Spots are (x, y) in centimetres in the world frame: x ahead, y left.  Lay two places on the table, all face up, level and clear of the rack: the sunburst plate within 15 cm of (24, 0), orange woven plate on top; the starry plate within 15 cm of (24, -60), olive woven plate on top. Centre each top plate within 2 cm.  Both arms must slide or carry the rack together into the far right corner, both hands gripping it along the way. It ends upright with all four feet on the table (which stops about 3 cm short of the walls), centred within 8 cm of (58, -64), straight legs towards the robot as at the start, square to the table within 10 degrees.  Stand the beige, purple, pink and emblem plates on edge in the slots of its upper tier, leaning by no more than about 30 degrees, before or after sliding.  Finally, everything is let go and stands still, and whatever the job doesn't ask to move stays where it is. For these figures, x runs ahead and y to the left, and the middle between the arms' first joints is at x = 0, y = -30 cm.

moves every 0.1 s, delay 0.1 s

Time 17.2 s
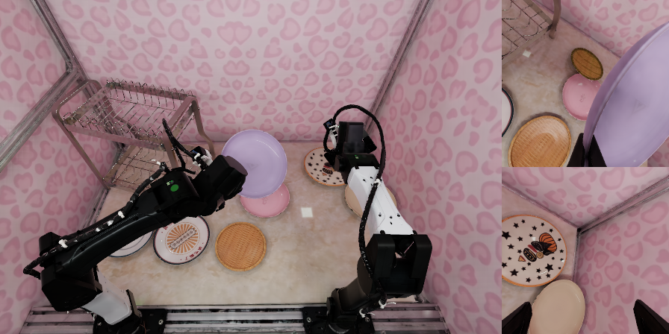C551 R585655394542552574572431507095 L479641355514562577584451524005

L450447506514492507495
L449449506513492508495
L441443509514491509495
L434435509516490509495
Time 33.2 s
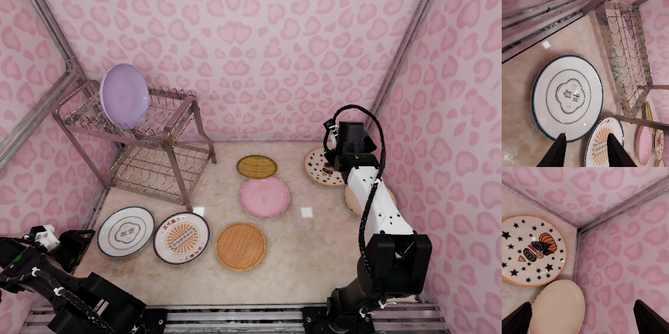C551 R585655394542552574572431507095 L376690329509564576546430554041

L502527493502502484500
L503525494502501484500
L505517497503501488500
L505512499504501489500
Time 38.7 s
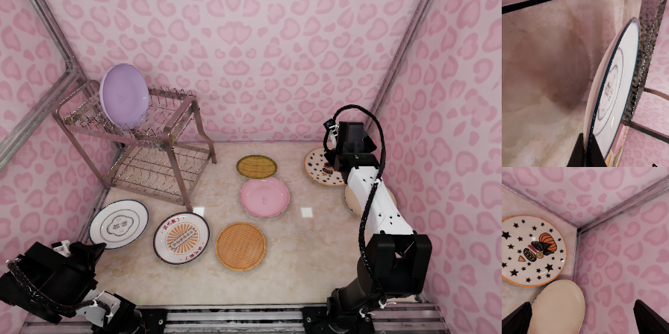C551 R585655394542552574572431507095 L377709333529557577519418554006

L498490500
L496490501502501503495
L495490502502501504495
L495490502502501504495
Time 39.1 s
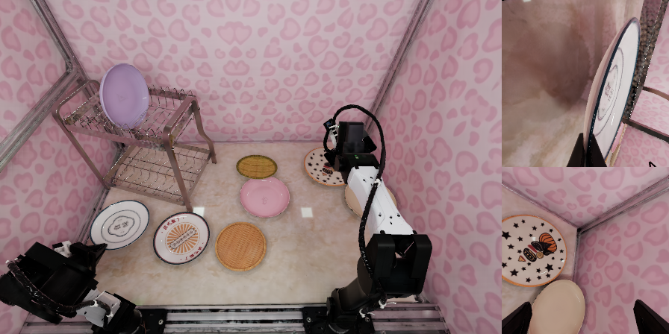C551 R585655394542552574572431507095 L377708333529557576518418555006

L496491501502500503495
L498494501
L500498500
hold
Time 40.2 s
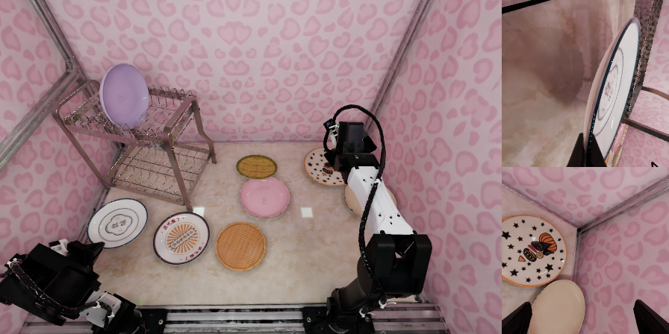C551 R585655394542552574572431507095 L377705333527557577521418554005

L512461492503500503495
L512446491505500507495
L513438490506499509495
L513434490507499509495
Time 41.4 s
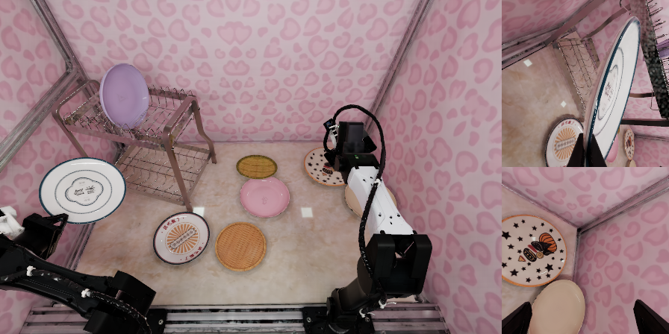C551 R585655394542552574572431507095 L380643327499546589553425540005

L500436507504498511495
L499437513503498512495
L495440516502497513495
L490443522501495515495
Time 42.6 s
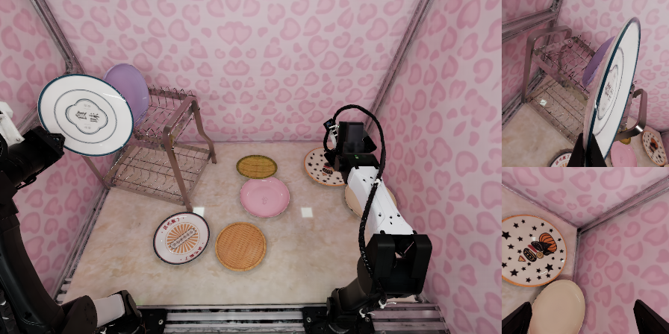C551 R585655394542552574572431507095 L395599352494538592587456523005

L493459541515486518495
L487461531515486515495
L489463533516486515495
L492466535516486515495
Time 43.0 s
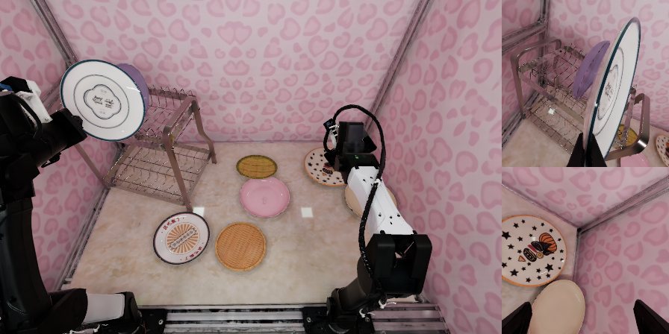C551 R585655394542552574572431507095 L399596362490535593592467523005

L500466542516488515495
L497469536515489512495
L496474537513488511495
L499475535513489511495
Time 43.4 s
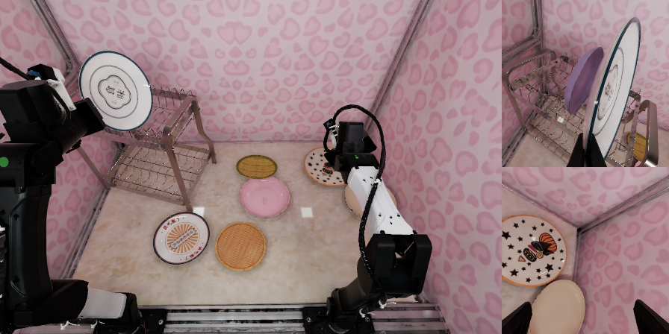C551 R585655394542552574572431507095 L405597373487532594595479521005

L504475538514490511495
L502475532514491508495
L498480530513491507495
L496483527512491506495
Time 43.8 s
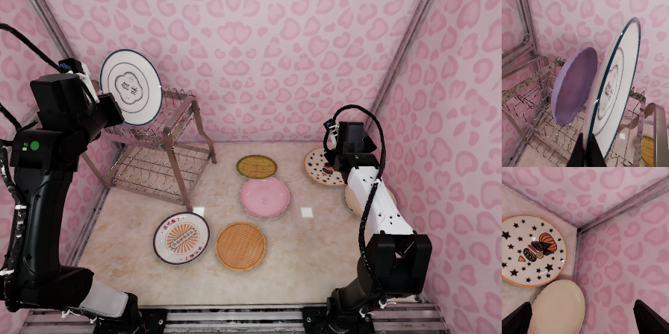C551 R585655394542552574572431507095 L410599382485531594597488519005

L497486526511491505495
L498490526509492504495
L496494524508492503495
L493494520507492502495
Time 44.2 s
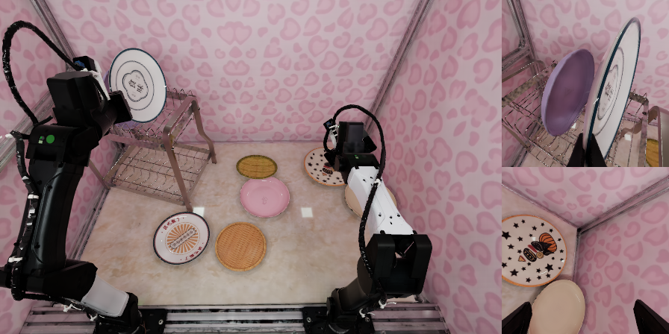C551 R585655394542552574572431507095 L412601388484531594598492519005

L491491516508491502495
L491489515509492501495
L491490514509492501495
L492489514509492501495
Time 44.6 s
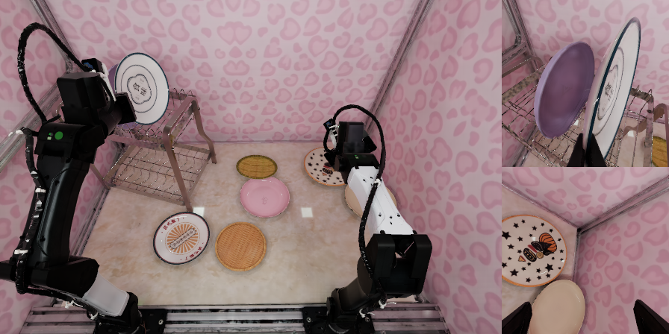C551 R585655394542552574572431507095 L413604389484533593598494519005

L492489514509492501495
L491488514509492501495
L491488514509492501495
L491487513509492500495
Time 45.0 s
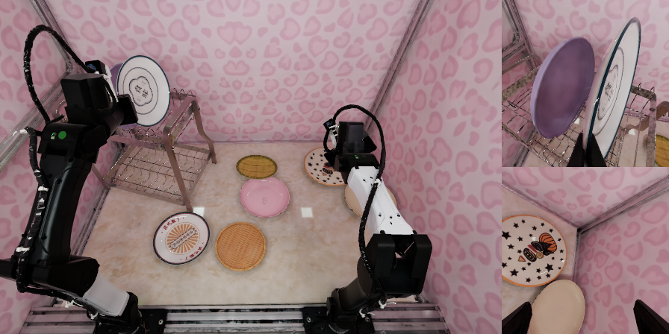C551 R585655394542552574572431507095 L413605390484535592598496519005

L492486512510492500495
L492485511510492500495
L491484511510492500495
L491483510510492500495
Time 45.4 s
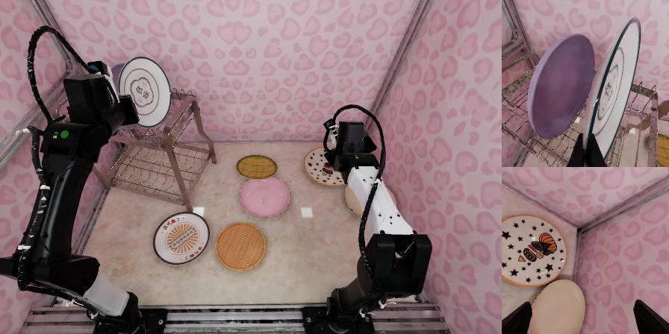C551 R585655394542552574572431507095 L413606391484535592598496519005

L491483510510492500495
L493484508509493500495
L495486505508495500495
L497487503507497499495
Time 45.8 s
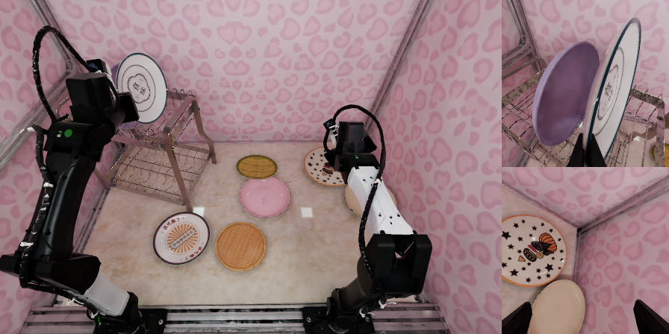C551 R585655394542552574572431507095 L411604393478531593597496524005

L498490501505499499495
L499492500503500499495
L500495499
L500497498
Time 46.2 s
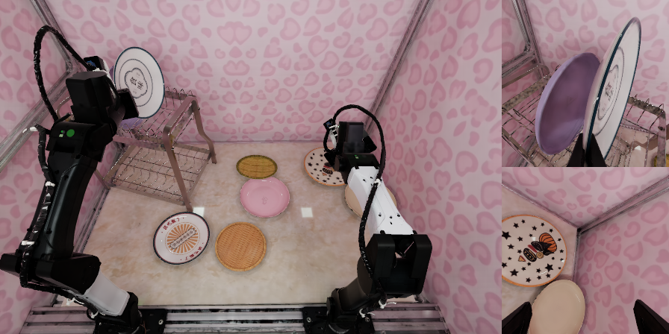C551 R585655394542552574572431507095 L411602394477527593597495525005

L501498498
L500498498
L500498498
L501498498
L502498498
L501498498
L500498498
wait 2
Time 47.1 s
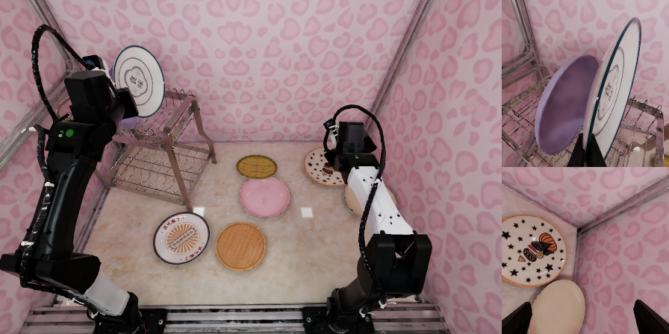C551 R585655394542552574572431507095 L411601394478526594597494525005

L500502499
L500502499
hold
hold
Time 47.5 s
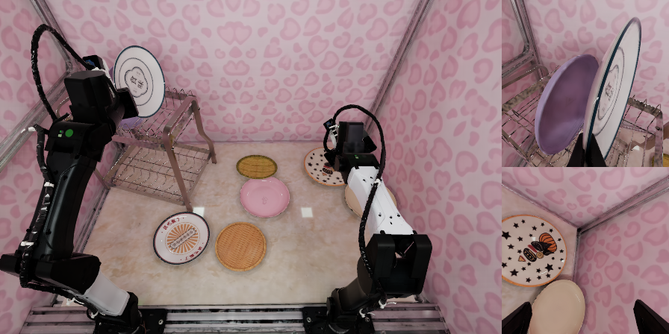C551 R585655394542552574572431507095 L411602394478527594597494524005

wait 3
L500501499
L500503499499499500495
L499508498497498501495
L498512497495498501495
L498518497494498502495
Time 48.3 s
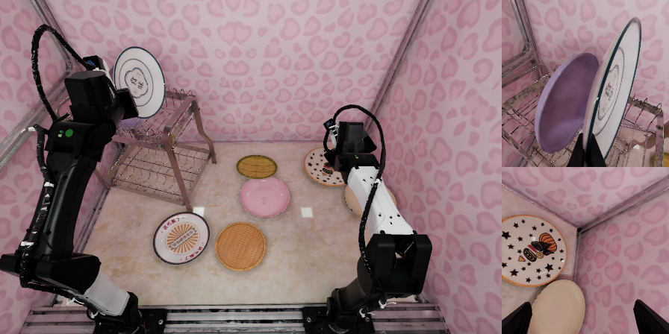C551 R585655394542552574572431507095 L411603393477528593597495525005

L499522498492498502495
L500524498492499502495
L501522498493499502495
L501522499494499502495
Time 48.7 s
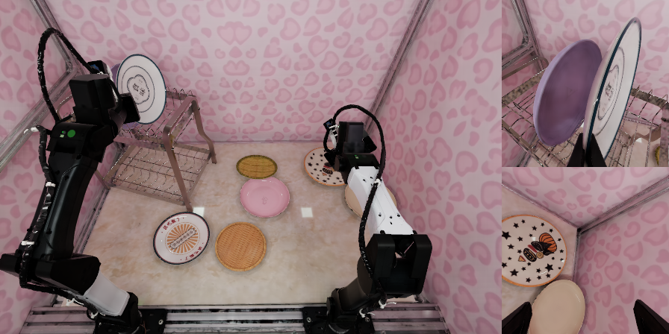C551 R585655394542552574572431507095 L411608393477533591597498525005

L500516498496499502495
L499511498497499502495
L499508497
L499508497
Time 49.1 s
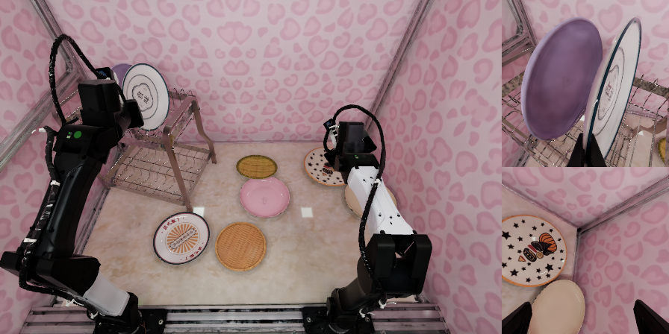C551 R585655394542552574572431507095 L412612393477537590597499525005

L500508497
L500505499
L500504500
L499503500
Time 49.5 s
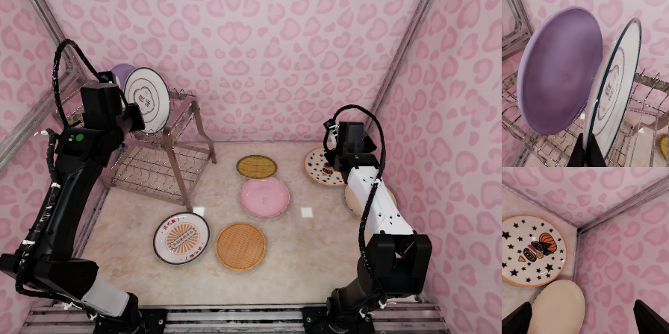C551 R585655394542552574572431507095 L412614393477537590597500525005

L498502500
L498502500
L498502500
L498502500
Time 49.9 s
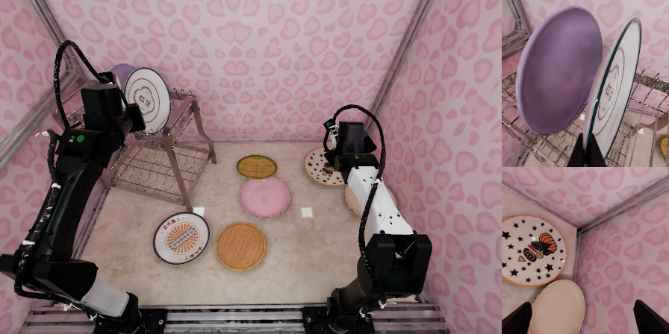C551 R585655394542552574572431507095 L412614393477537590597500525005

L498502499
L498501499
hold
hold
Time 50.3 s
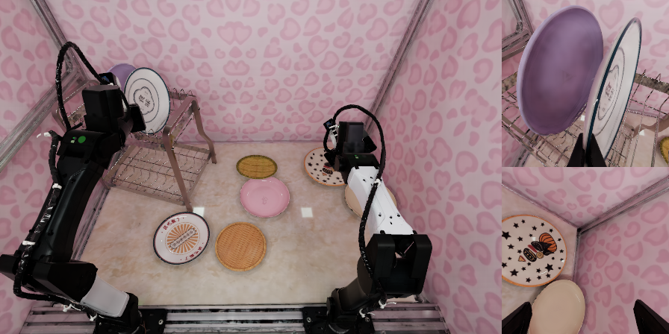C551 R585655394542552574572431507095 L412615393476536590597500526005

hold
hold
L500501499499500500514
L500501499499500500513
L500502499499500500510
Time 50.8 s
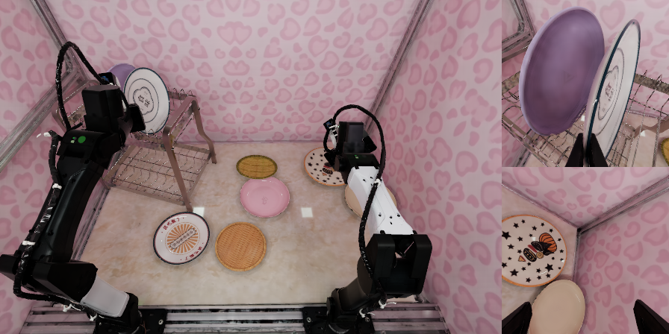C551 R585655394542552574572431507095 L411614392475535590596500526018

L501505501
L502507502497501500500
L502508502497501500500
L502508502497501501512
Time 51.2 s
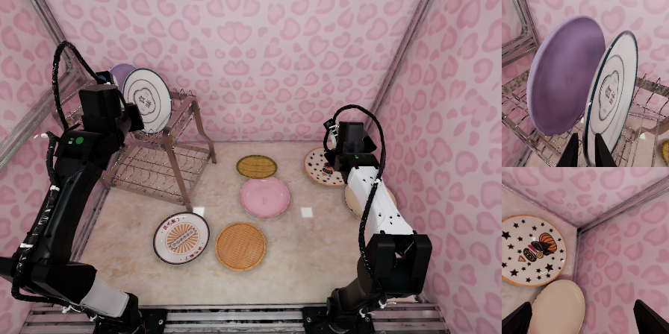C551 R585655394542552574572431507095 L411613392475534591596499527018

L502508502497501501512
L502508502497501500507
L502507502497501500500
L502506503
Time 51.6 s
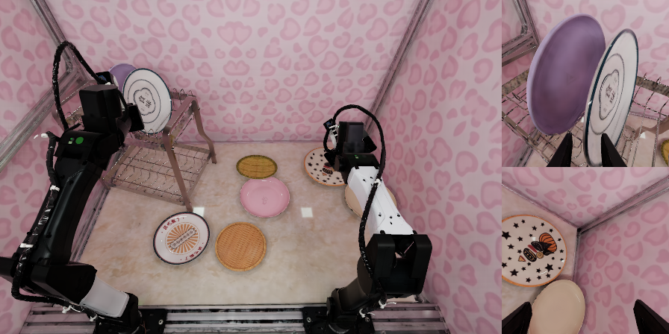C551 R585655394542552574572431507095 L411613392475535590596500527029

L501505503
L501500500
L501496496
L502492488
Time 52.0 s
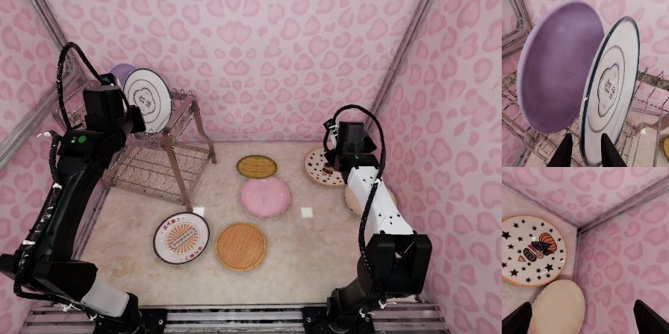C551 R585655394542552574572431507095 L412616392476538589597501526029

L504490482
L502486470502502500500
L497482462503503500500
L494484463503503500500
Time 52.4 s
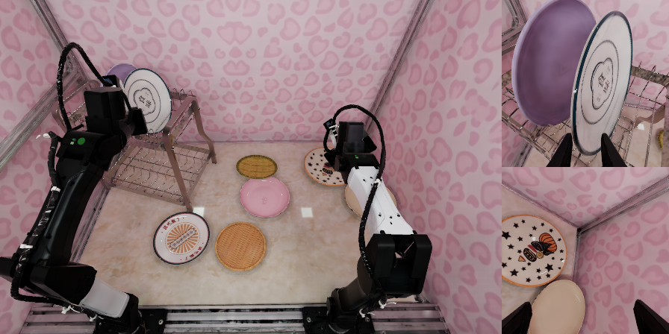C551 R585655394542552574572431507095 L414614387478538590597501523029

L495489469502505500500
L496498477500505500500
L495504482498505501500
L496504485498504501500
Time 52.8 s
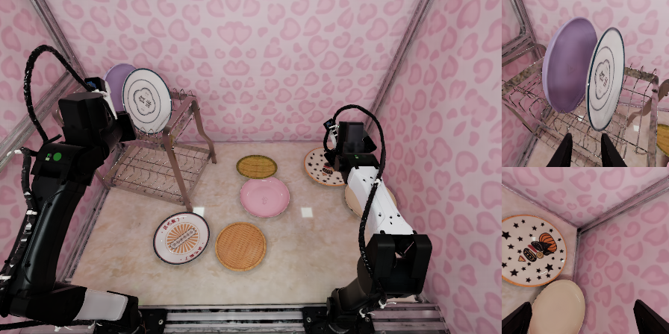C551 R585655394542552574572431507095 L413610379483536592598500518029

L497501486499504501500
L497500487500503500500
L496500487500503500500
L496500487500503500500
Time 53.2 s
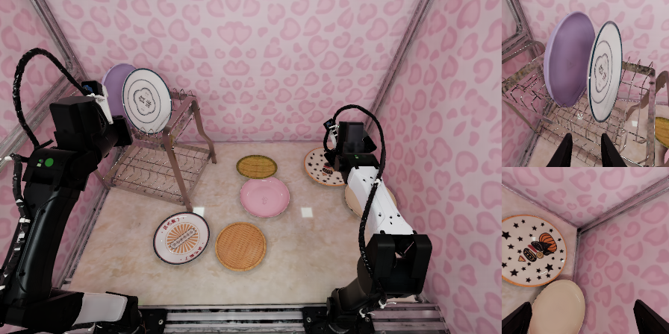C551 R585655394542552574572431507095 L412610376486537592599500515029

L496500487500503501500
L497500489
L497501492
L497501494
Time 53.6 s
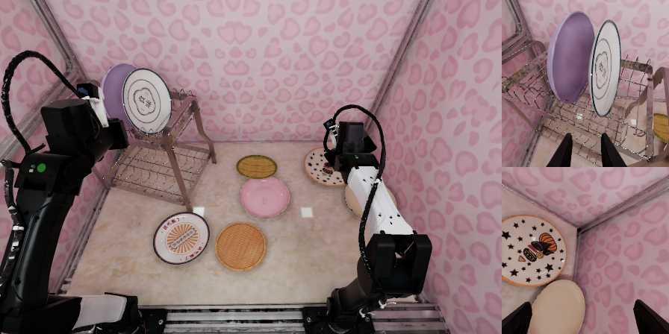C551 R585655394542552574572431507095 L412610374488536592599501512029

L497502496
L497501496
L497501495
L497500496
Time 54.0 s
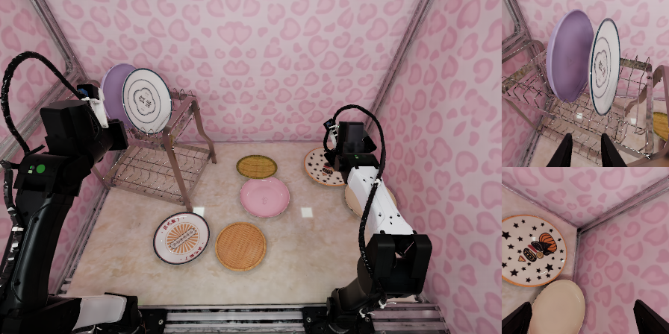C551 R585655394542552574572431507095 L411611373489537592599501512029

L498498497
L499498499
hold
hold
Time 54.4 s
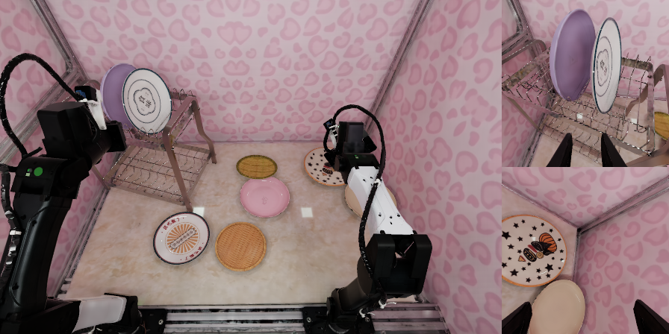C551 R585655394542552574572431507095 L411610373488537592599501512029

hold
R496501497500499498481
R492501494500497497481
R483505484499495495464
R474505475500492493474
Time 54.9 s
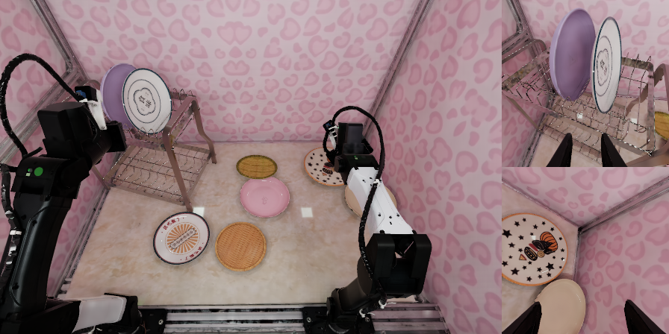C551 R584658393541554574572431510064 L411610373488537592599501512029

R476499477501493494486
R477497477502493494491
R478500477502494494492
R473508471501493493500
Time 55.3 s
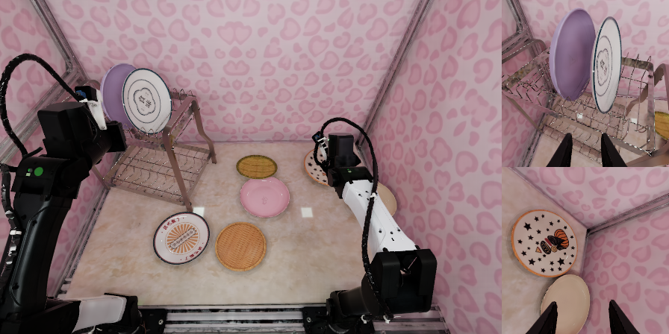C551 R575660385537553577567428517043 L411610373488537592599501512029

R479505478501494494500
R481503478501494494500
R480504477502494494500
R474509471501493493500
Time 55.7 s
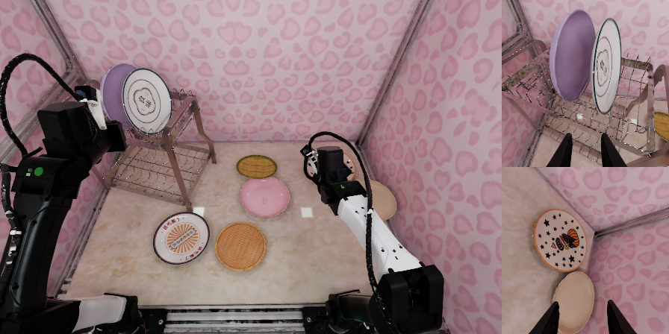C551 R566663377532552579562425524043 L411610373488537592599501512029

R480506478501494494500
R482505478501495494500
R482507476501495494500
R476511470501493494500
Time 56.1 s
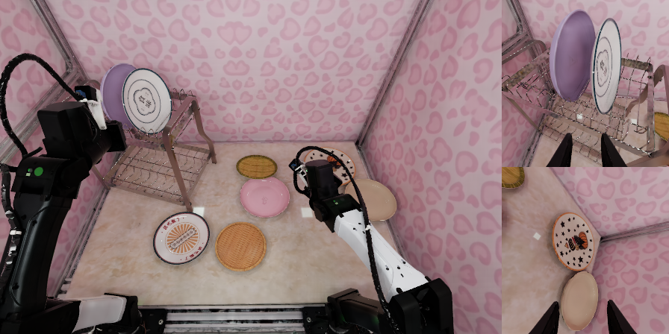C551 R557667370527551582555422530043 L411610373488536592599501512029

R483508477501495495500
R485509477501495495500
R484511475501495495500
R478515470500493494500
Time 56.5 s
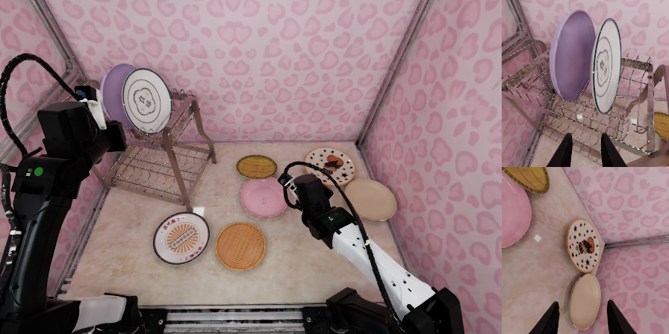C551 R549670362521550584548420535043 L411610373488536592599501512029

R485510477500495496500
R487511477500496495500
R486514474500495495500
R480518468500493494500
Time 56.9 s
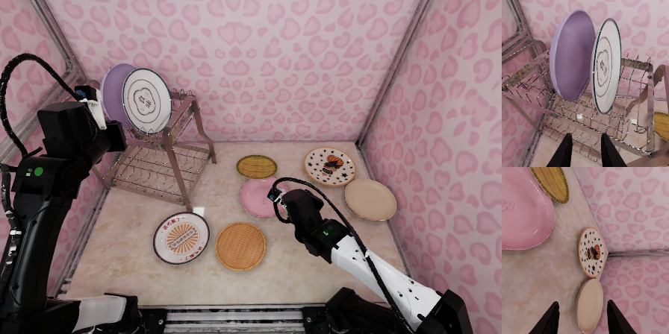C551 R540673355514549586541418540043 L411610373488536592599501512029

R488514476500496495500
R490514477501496495500
R488515476501495495500
R482518470501492495500
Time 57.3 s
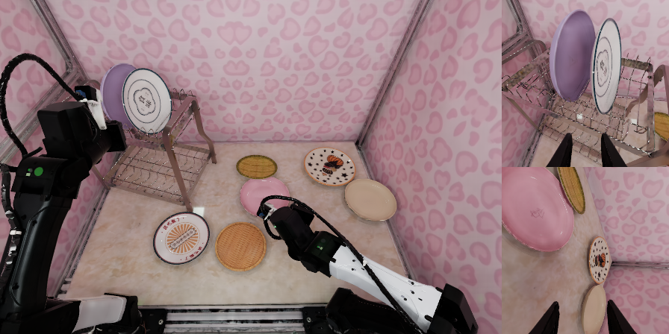C551 R532678347506548587533417544043 L411610373488536592599501512029

R488513477501495496500
R490513478502495496500
R488514477502494495500
R482518471502491494500
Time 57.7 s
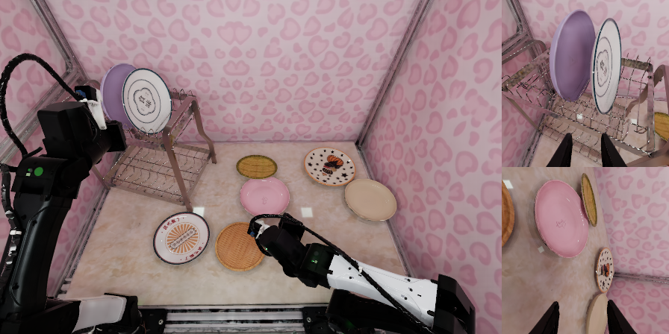C551 R524682340497548588525416547043 L411610373488536592599501512029

R487515478501494495500
R489517479501495494500
R487518478502494494500
R482521473502490493500
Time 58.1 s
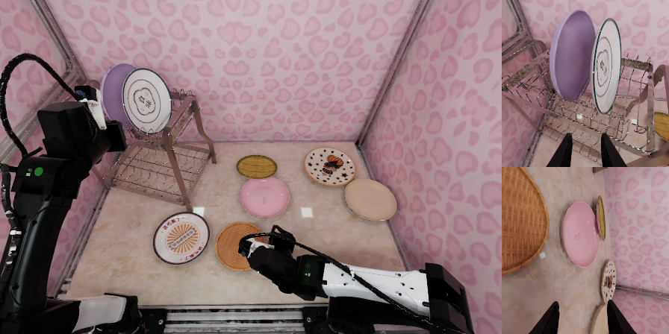C551 R516687331488548587517415550043 L411610373488536592599501512029

R488517478502492494500
R488516480502493494500
R486517479503491494500
R483521476503489493500
